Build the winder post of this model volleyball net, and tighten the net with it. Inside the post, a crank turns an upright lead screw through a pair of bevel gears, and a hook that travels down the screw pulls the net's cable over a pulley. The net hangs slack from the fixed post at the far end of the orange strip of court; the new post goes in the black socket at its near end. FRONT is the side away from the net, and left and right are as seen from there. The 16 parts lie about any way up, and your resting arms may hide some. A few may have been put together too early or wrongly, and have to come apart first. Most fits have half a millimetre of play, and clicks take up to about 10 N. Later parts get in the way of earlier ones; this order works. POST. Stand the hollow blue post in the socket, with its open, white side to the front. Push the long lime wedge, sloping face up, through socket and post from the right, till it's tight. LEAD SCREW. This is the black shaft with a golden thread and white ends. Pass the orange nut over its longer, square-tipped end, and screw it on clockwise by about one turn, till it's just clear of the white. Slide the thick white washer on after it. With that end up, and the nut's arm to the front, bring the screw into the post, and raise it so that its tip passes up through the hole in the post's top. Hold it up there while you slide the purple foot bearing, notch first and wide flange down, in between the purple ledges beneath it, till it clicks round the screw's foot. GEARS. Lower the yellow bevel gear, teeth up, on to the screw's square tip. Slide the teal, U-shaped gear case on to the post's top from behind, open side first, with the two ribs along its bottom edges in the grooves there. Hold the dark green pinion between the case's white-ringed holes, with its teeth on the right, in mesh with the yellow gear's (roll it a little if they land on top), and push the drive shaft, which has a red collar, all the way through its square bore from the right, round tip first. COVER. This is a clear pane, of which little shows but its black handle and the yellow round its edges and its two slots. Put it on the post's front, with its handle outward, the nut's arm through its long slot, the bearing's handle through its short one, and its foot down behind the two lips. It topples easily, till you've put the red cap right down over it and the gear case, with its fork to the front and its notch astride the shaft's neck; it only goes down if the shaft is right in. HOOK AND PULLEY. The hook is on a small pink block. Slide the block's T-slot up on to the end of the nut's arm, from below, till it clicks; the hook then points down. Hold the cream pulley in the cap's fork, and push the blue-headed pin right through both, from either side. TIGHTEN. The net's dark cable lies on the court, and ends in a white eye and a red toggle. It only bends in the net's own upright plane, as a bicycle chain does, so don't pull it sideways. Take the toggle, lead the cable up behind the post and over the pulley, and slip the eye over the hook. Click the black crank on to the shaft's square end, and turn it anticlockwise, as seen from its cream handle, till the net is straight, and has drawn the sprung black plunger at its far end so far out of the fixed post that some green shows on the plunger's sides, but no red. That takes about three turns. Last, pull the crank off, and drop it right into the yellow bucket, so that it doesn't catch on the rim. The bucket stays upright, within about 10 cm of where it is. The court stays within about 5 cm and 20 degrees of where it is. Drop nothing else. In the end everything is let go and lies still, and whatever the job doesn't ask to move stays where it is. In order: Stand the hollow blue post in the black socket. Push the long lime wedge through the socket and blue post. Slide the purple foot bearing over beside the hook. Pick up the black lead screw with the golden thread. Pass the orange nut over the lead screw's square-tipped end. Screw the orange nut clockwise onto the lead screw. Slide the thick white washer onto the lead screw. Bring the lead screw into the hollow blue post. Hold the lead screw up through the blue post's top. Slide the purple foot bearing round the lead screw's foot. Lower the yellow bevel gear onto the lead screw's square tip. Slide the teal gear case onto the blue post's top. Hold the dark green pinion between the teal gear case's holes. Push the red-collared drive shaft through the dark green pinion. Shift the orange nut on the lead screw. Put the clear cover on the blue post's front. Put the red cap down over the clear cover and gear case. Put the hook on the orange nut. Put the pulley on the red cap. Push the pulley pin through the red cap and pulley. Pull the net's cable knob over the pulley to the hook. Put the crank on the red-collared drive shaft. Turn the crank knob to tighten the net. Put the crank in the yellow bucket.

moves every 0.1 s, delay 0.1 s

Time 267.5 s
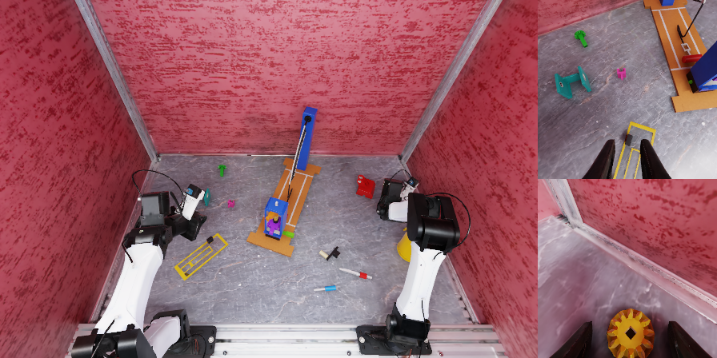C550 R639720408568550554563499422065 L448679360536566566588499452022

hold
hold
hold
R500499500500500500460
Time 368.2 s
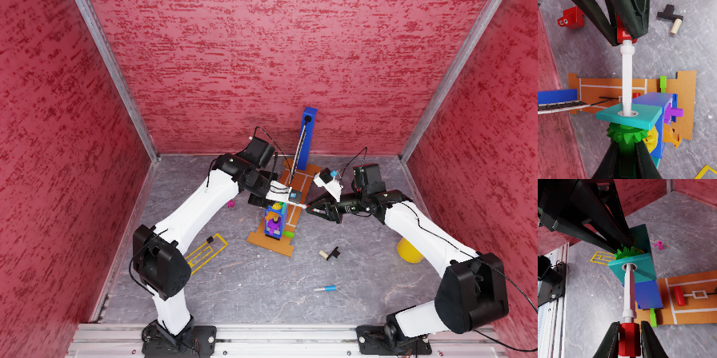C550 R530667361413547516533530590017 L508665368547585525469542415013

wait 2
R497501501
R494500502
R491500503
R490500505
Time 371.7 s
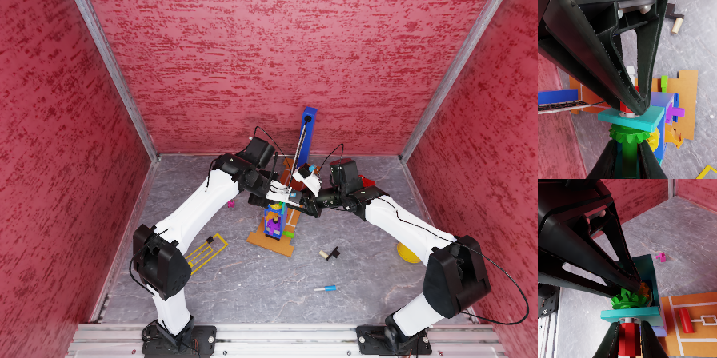C550 R516667366413547516533529590017 L508665368547584525468543415018

R494500503 L493489494
R494500503 L493488493
R494500503 L491486493
R494501503 L489487492
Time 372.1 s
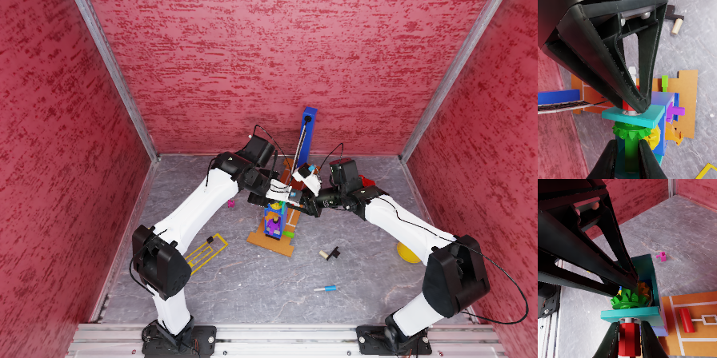C550 R516667366413547516533530590017 L508663368548584525468544416018

R494501503 L488488490
R494501503 L488488490
R494500503 L488488489
R494500503 L488486489
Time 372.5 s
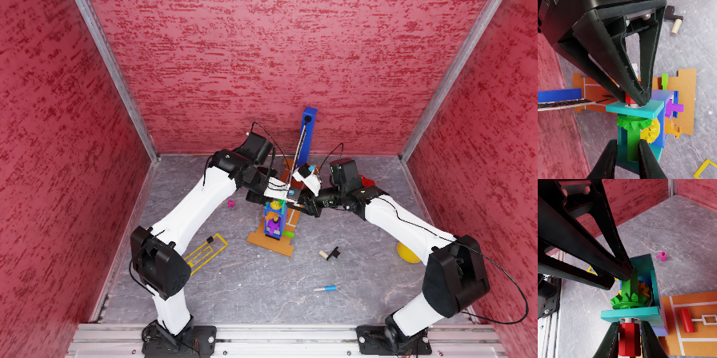C550 R516667366413547516533530590017 L506661368548584525468543416018

R494500503 L488485489
R494501503 L490488489
R494500503 L491490490
R494501503 L492492490
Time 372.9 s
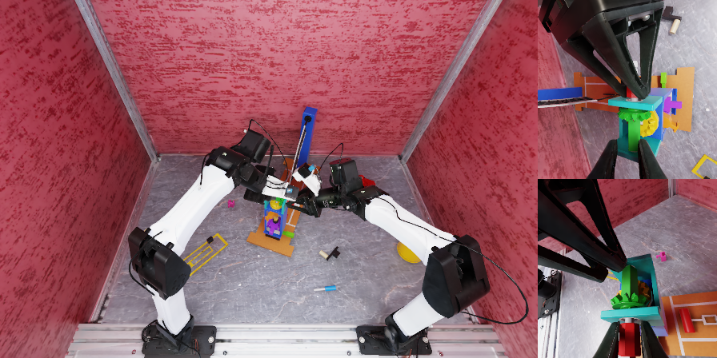C550 R516667366413547516533530590017 L505659368548584525468543416018

R494500503 L492492491
R494500503 L492492491
R494500503 L493491492
R494500503 L494491492
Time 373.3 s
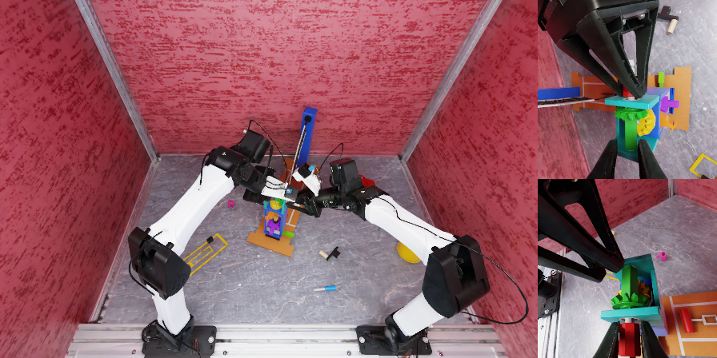C550 R516667366413547516533530590017 L504659367547585524468541415018

R494500503 L496492494
R494500503 L497495496
R494500503
R494501503 L500502501
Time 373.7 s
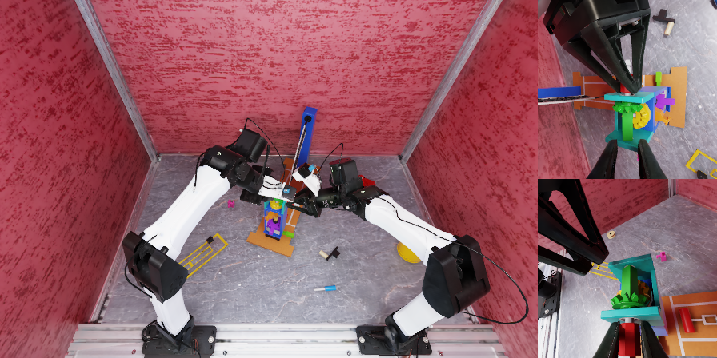C550 R516667366413547516533530590017 L503656365548585524468542415018

R494500503 L501502501
R494500503 L501502501
R494501503 L501502501
R494501503 L501502501
R494500503 L501502501
R494500503 L501502501
R494501503 L501502501
R494501503 L501502501
R498501502501500500514 L501502501
R502500502500501500512 L501502501
R502500502500501500510 L501502501
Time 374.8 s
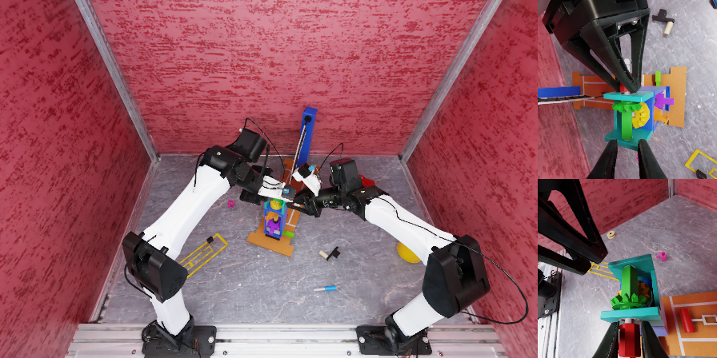C550 R515667366413547516532530590028 L503656365548585524468542415018

R504500501 L501502501
R508497500 L501502501
R513495499 L501502501
R520491498 L500502501
R523489495 L500502501
R525486493 L500502501
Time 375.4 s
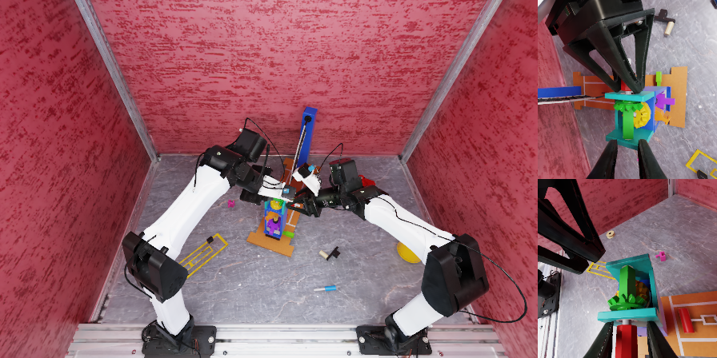C550 R517668366413547516533531589028 L503656365548584524468543415018

R520484491 L500502500
R519484492 L500502500
R517485492 L500502500
R517486491 L500502500
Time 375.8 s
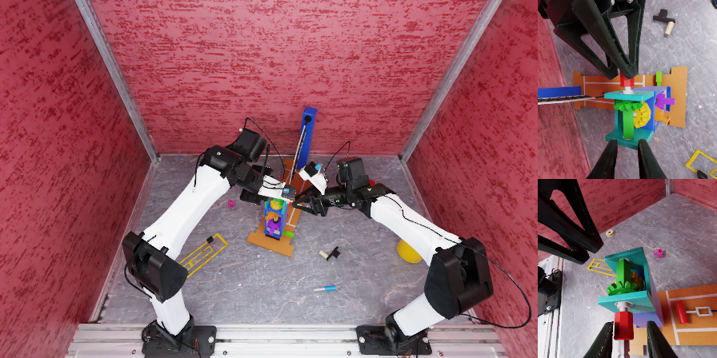C550 R521666366414548516534531589028 L503656365548584524468542415018

R516485490
R516485490
R515484490
R512486490
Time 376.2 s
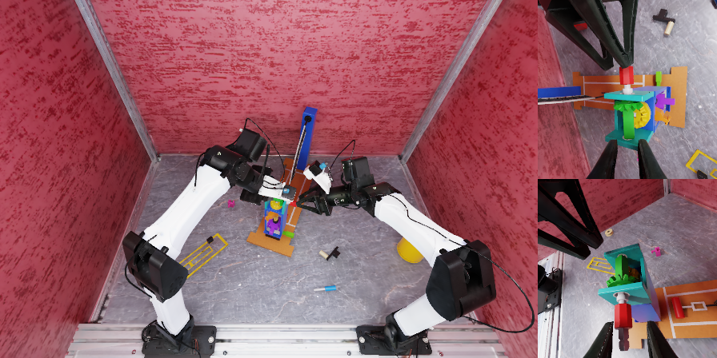C550 R524665366414548517534531589028 L503657365548585524468542415018

R509487490
R507489491
R507489491
R507488492
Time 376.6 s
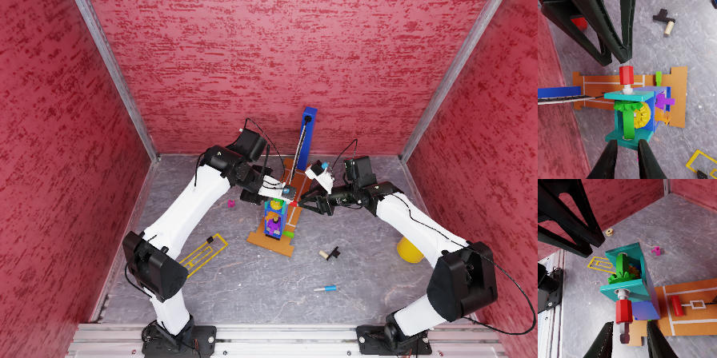C550 R525664366414548516534531589028 L503657365548585524468542415018

R507489492
R506490493
R503493495
R501498498
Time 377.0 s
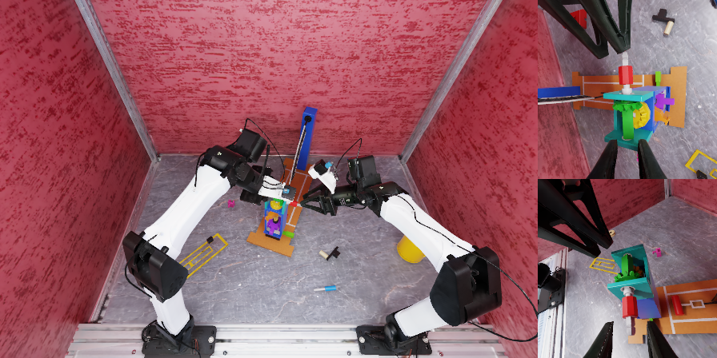C550 R526662364413547517533530589028 L503657365548585524468542415018

hold
R501503500
R500502501
R500502501
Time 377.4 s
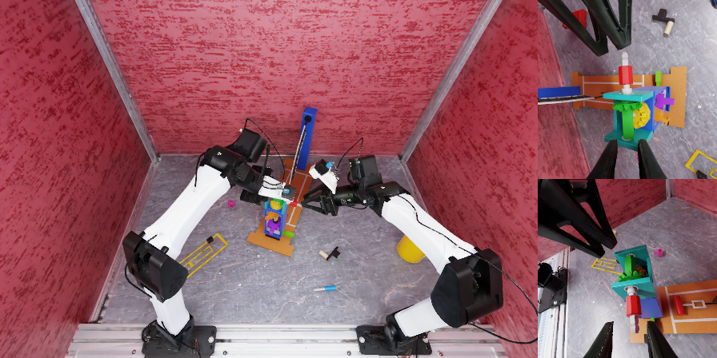C550 R526661363413547516533530590028 L503657365548585524468542415018

R500502501
R500502501
R500502501
R500502501
R500502501
R500502501
R495505501505499496500
R489509501510498493500
R486512502512498491500
R484512503512498491500
R487513506511499492500
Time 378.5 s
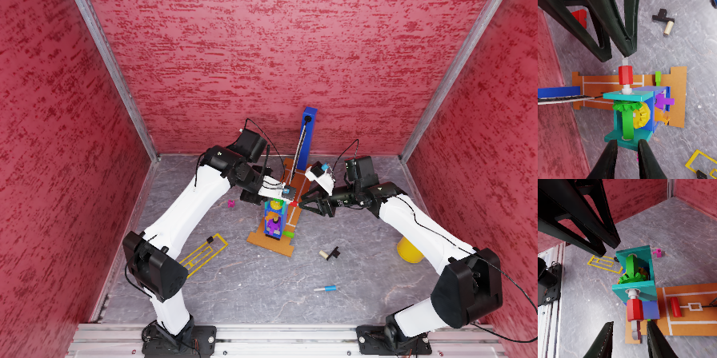C550 R523662363415550517531521593028 L503657365548585524468542415018

R492512508508501494500
R493512508505501496500
R493512507503501497500
R492513506502501497500
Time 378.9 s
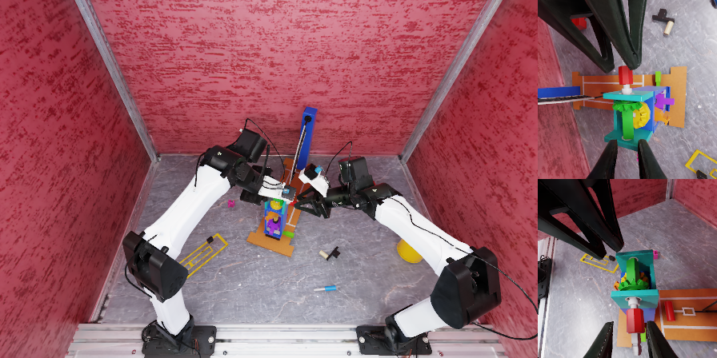C550 R521663364417551520532515594028 L503657365548585524468542415018

R491514505
R491513505
R493512504
R495511504
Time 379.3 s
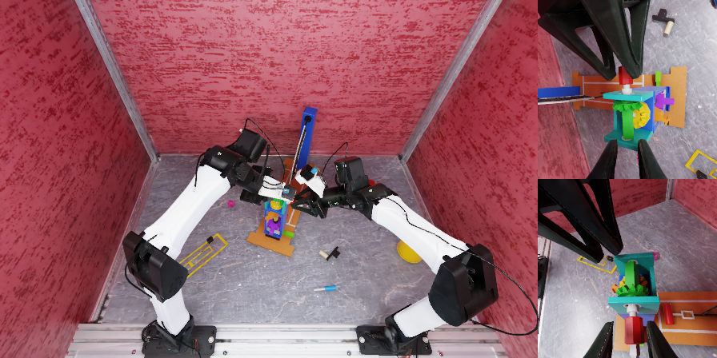C550 R519664364417552521531512594028 L503657365548585524468542415018

R497510503
R498510502
R498510502
R498510502
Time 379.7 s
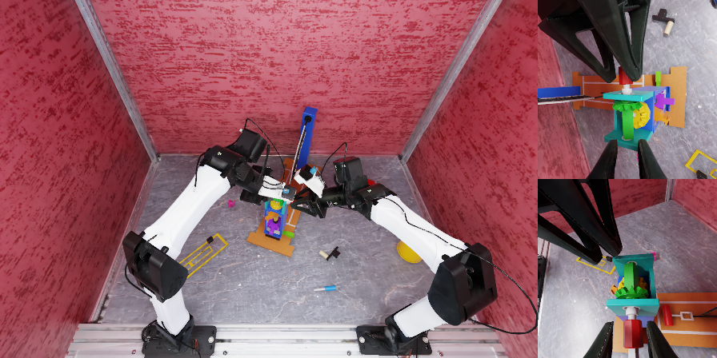C550 R519664365417552521531512594028 L503657365548585524468542415018

R498510501
R499508501
R500504501
R500500500
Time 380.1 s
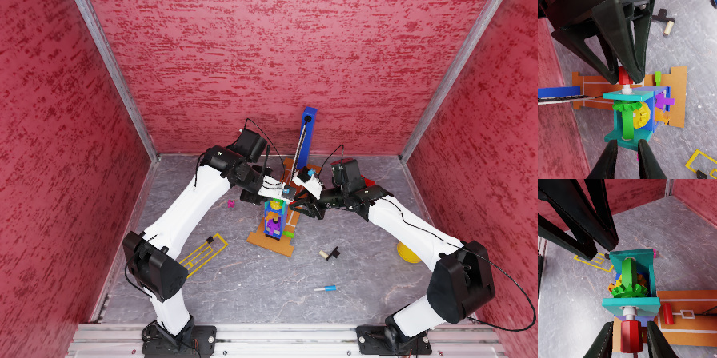C550 R519667365418553521532512594028 L503657365548585524468542415018

hold
R500499500500500501472
R500499499500500501473
R500499499500500500483
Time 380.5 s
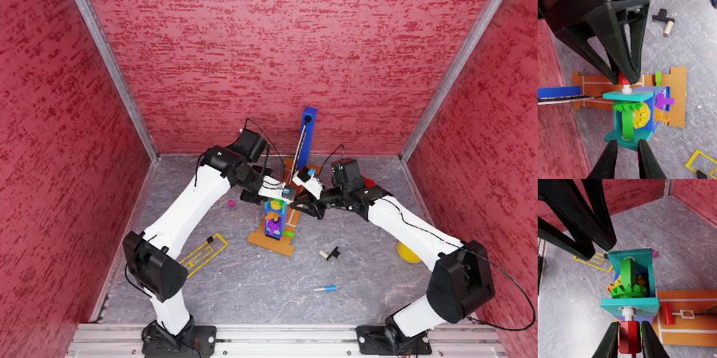C550 R518667365418553522533512594018 L503657365548585524468542415018

R500499499500500500483
R500499499500500500483
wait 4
R500499498499501498490
R500499497498501496490
R499499497498502496490
R498499498498502495490
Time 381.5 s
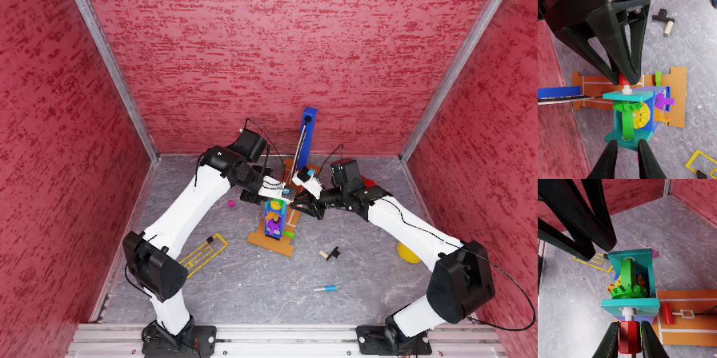C550 R518667365419554522534512593018 L503657365548585524468542415018

R496499499498501496490
R494499500498501497490
R492500501
R491500502
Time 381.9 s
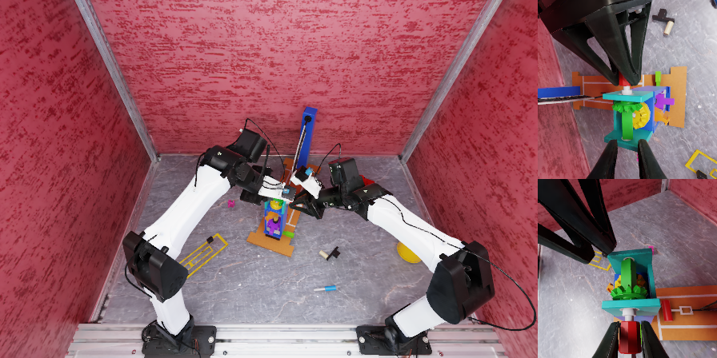C550 R518667365421557523536512593017 L503657365548585524468542415018

R492501502
R492501501
R492501501
R493501502
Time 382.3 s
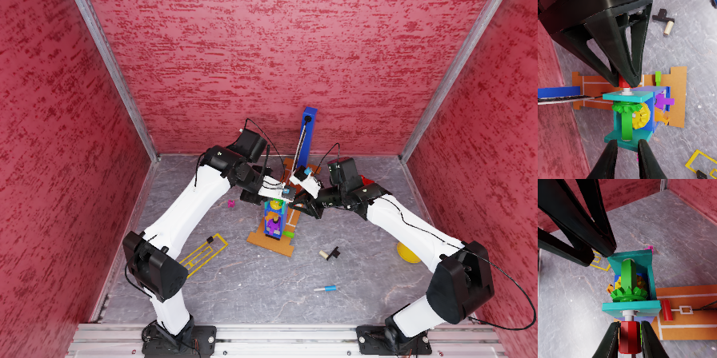C550 R518666365421557524536512592017 L503657365548585524468542415018

R493501502
R493501501
R493501501
R493501501
R493501502
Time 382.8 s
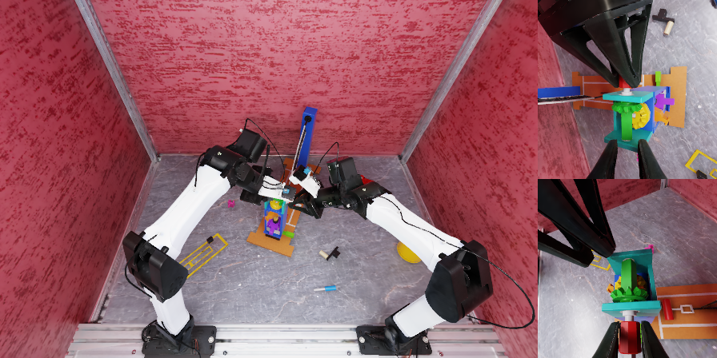C550 R517666365422558523536513592017 L503657365548585524468542415018

R494501502
R494501501
R494501501
R494501501
R495500501
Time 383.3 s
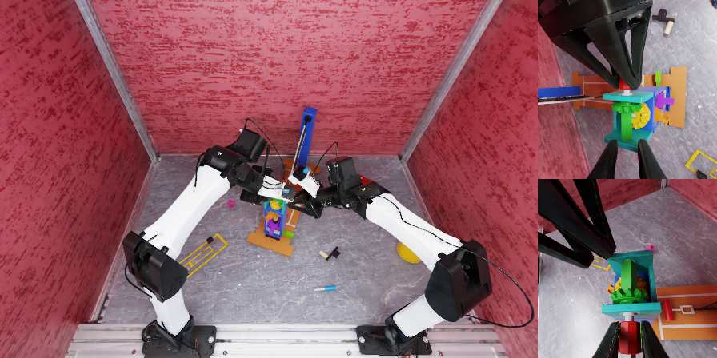C550 R517667365422558523536513592017 L503657365548585524468542415018

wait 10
R498500499
R497500498
R496500497
R496500496
R496500496
R496500497
R496500496
R496500496
R496500496
R496500497
R496500496
R496500496
R496500496
R496500496
R496500496
R496500496
R496500496
R496500496500499501514
R496500496500499501514
R496500496500499501512
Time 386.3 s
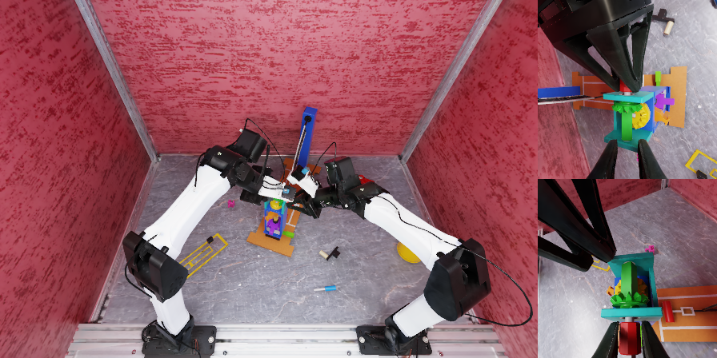C550 R515667365422558522536513593024 L503657365548585524468542415018

R502499500
R502499500
hold
R501498500
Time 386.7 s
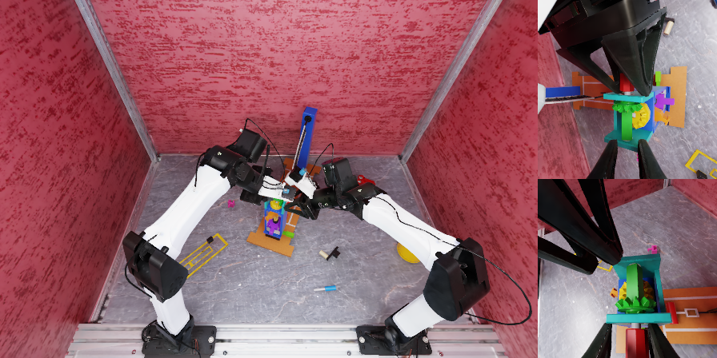C550 R515667364422558522536513593030 L503657365548585524468542415018

R501497500
R501497500
R501497500
R501497500
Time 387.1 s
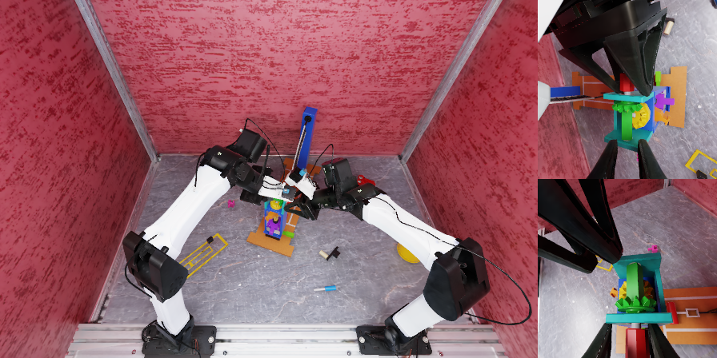C550 R515668364422558522535513593030 L503657365548585524468542415018

R501497500
R501497500
R501497500
R501497500
R501497500
R501497500
R500497499
R500497499
R508493498 L499502500499493496540
R515488498 L497504499498486493540
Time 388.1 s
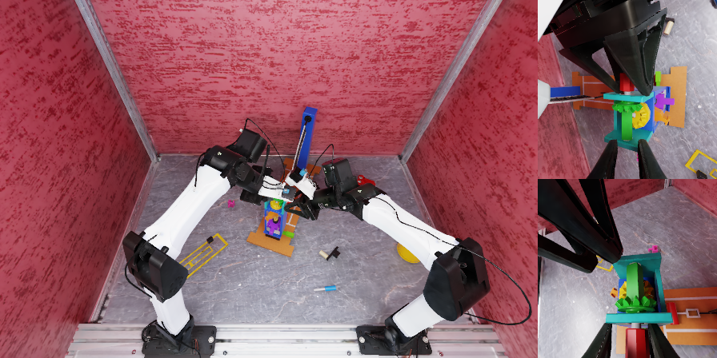C550 R515668364421558521535513593030 L503658365548585524468542415034

R528486497501503500500 L496502497498482490527
R540489497500507498500 L497492498500479488506
R538495496499507496500 L500484500502482488500
R537512501497512495540 L499485502502481487500
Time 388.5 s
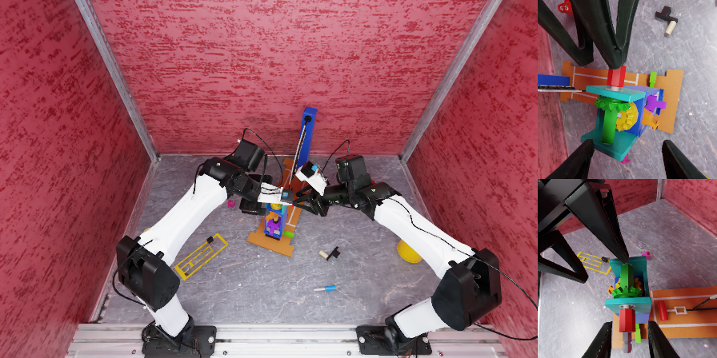C550 R524659365420553529539510591030 L501662363548583528485539409061

R536527507495516495540 L498490502500479487500
R529531508494515495540 L498492502500482489500
R530528516497520495520 L498490502500481488500
R531524522500523495511 L499490502501479487500
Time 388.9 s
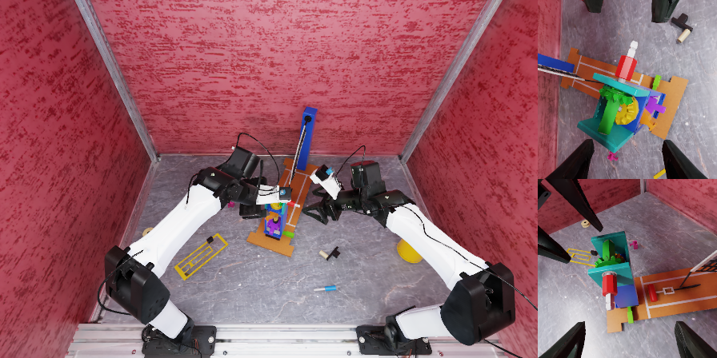C550 R531665365424556534548512587082 L500663363549581533501538407061

R527519519500520496500 L499490501501483489500
R531520523501522496500 L499489502501482488500
R534522525501524496500 L498488504501480487500
R530520520500521496500 L498490502501483489500
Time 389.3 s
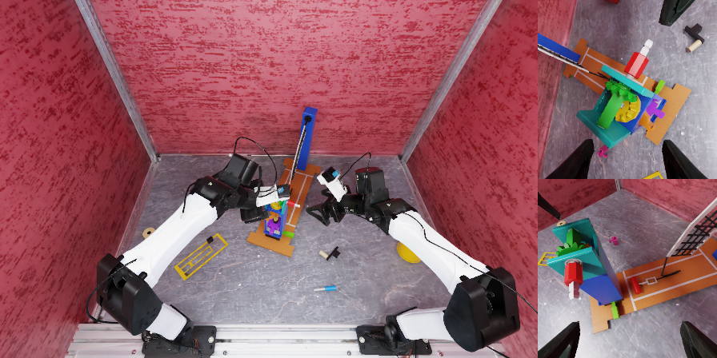C550 R538670369432556547562510578088 L499665362549578540519535408061

R533520522500523496500 L497490501501482488500
R535520524502525497500 L497489502501479487500
R530518520501521497500 L497490502501483489500
R533520521501523497500 L498489503501481488500
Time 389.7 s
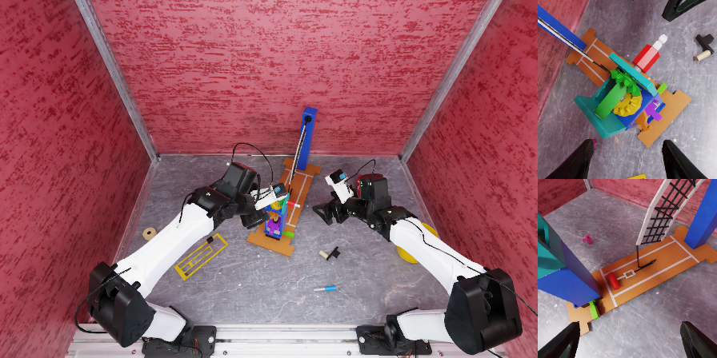C550 R546677374442557558575508566088 L498666361547575546536531412061

R536519524502525497500 L497490504501479487500
R531518520501521497500 L498491502501483489500
R535521521500523496500 L498491501501481488500
R538523524501525496500 L498492502501479486500
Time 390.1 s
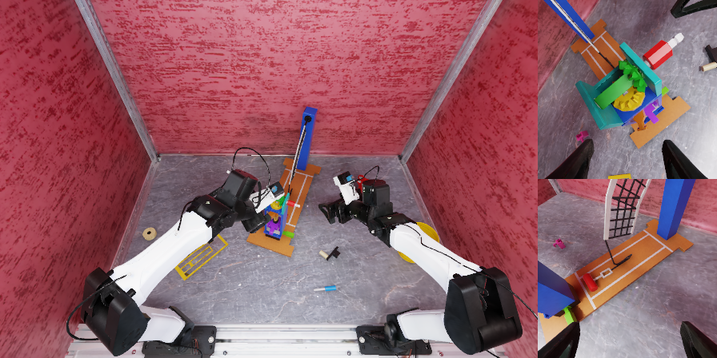C550 R553681378453556568585507552088 L497668360545573551552526418061

R533524520500522496500 L498492501502482488500
R537530520498524496500 L499493501501481488500
R539529522499526497500 L501494501502478487500
R534524519499522497500 L501493501502482488500
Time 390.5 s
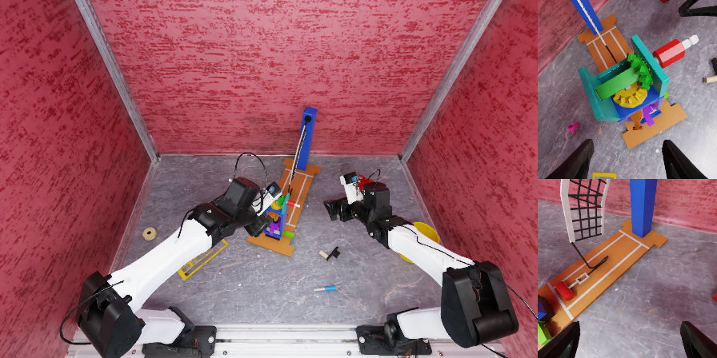C550 R561686384468555577594505535088 L498670358541571557567519428061

R538527519499524497500 L501497499501480487500
R540527520500526496500 L503498500502477486500
R535524517500522496500 L502496501502481488500
R539528517500524496500 L505499498502480487500
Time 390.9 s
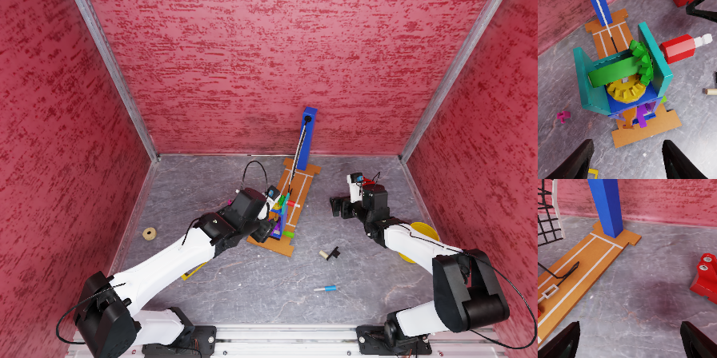C550 R568691389481555581598504520088 L499674356537570561577513438061

R542527518500527497500 L505500499502477486500
R536523515500523497500 L503500500502480488500
R539525515500525497500 L506505507502481488500
R542524517501527496500 L507512516502480488500
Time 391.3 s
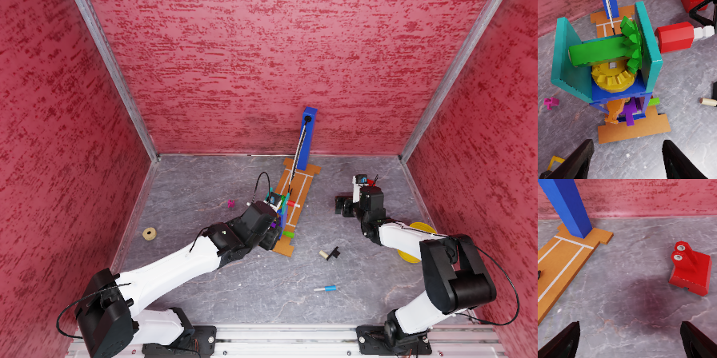C550 R576698393498555584600502501088 L502677353533567566587505451061

R537520514501523496500 L506512516502483491500
R540521516501525496500 L505511517502488494500
R541516519503526497500 L504503519503492494500
R536512518503523497500 L503498518504494495500
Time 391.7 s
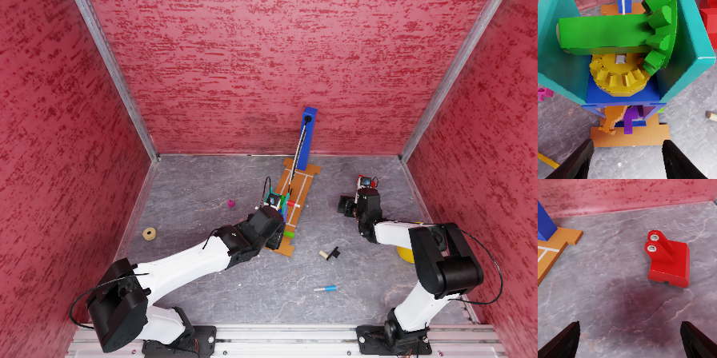C550 R583704397512555583599501486088 L503683356528567568592501461061

R535515517502520497500 L502497513503496496500
R531514516502517496500 L500495509503496497500
R530515518501516496500 L499494507503496497500
R527515515500515496500 L499495506503496498500
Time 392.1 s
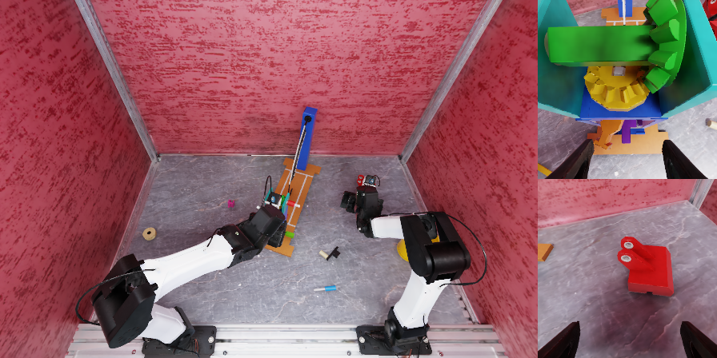C550 R590708402523553582596501472088 L505684358529566569592500462061

R524513511500513497500 L499495506502496498500
R520511507500511497500 L499496505502497498500
R518511506500510497500 L499497504
R517512506499508497500 L499498503
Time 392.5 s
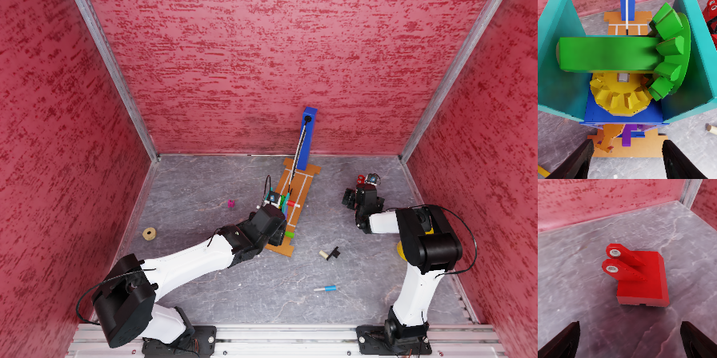C550 R594710406529552581594501466088 L505683359528564571593499464061

R517512507499508497500 L499499502
R517512507498507497500
R516512507498507497500
R514512505498506497500
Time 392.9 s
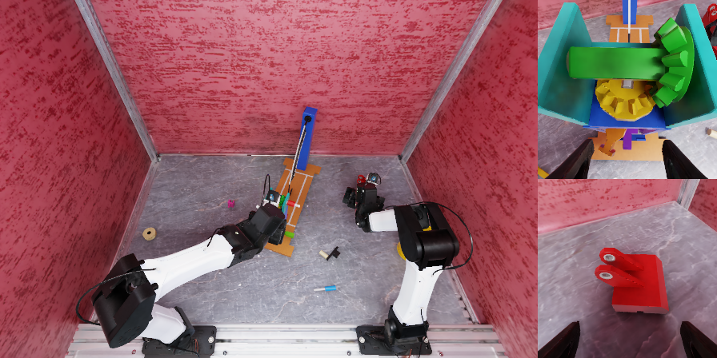C550 R595711408530551581593502465088 L504683360528564572594498465061

R512512502498506497500
R511511500497505497500
R510511500497505497500
R510510500497505497500
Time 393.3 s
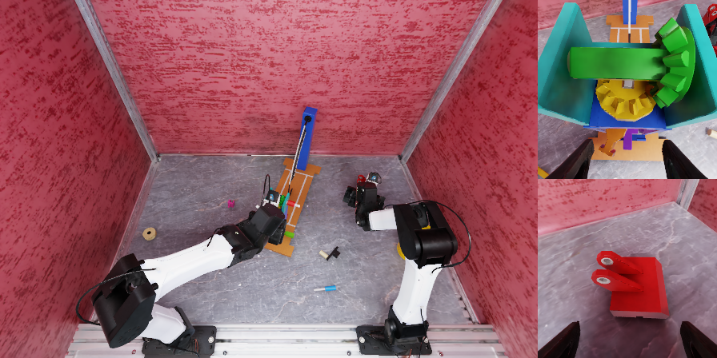C550 R596712409530551581593502464088 L504683360528564572594498465061

R510510500497505497500
R510510498497505497500
R508507497498504497500
R505504497498503498500
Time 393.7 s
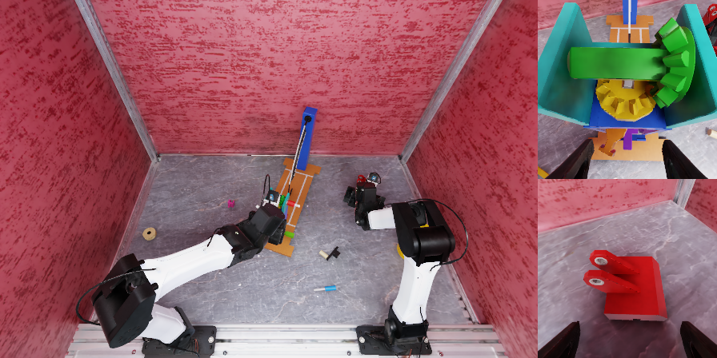C550 R598713410533551579592500462088 L504683360528564572594498465061

R503502498
R501502499
hold
hold
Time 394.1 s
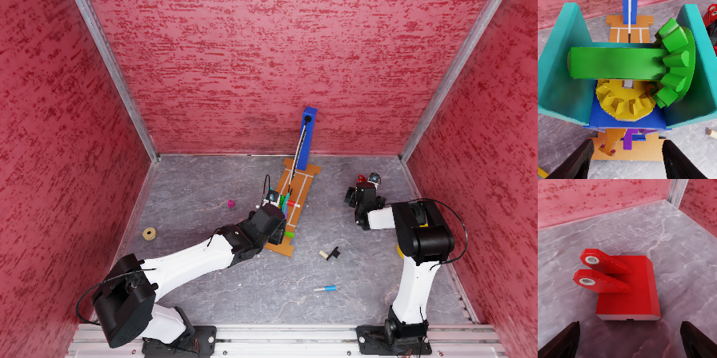C550 R599714409536551578591498459088 L504683360528564572594498465061

L500501500500500501484
L500501500500500501484
L500501499500500501474
L500499499500500500483
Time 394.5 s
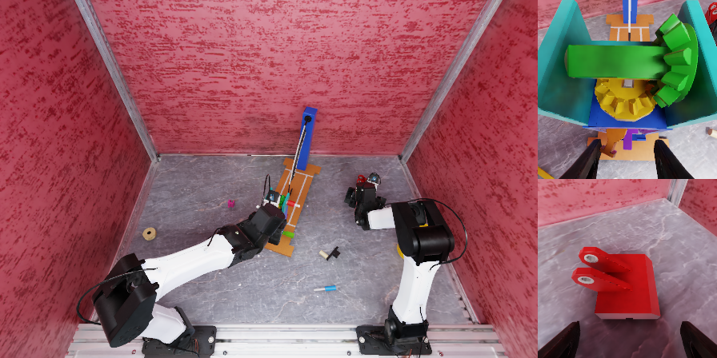C550 R599714409536552578591498459088 L504683360528564572594499465039

L500499499500500500491
hold
hold
hold
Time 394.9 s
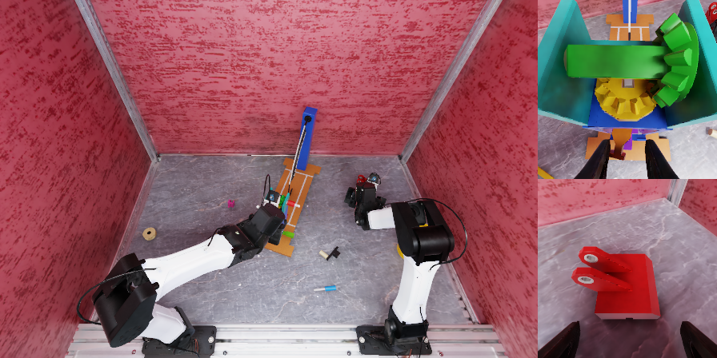C550 R599714409536552578591498459088 L504683360528564572594499465031

L500499500500500500489
L500499500500500500489
L499499500500500500493
hold
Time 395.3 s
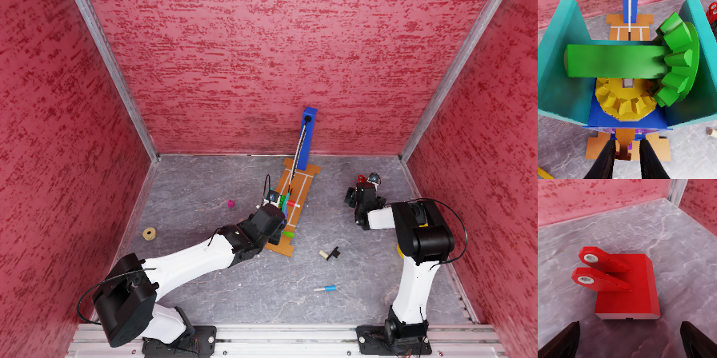C550 R599714409536552578591498459088 L504683360528564572594499465021

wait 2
L500499500500500500491
L500499500500500500491
L500498500500500500495
hold
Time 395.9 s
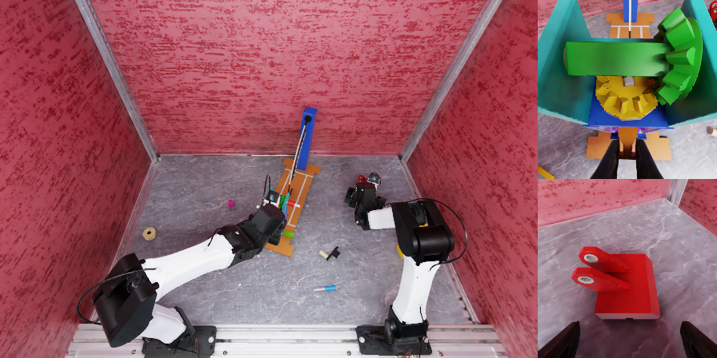C550 R599714409536552578591498459088 L504683360527564572594499465014

hold
hold
hold
hold
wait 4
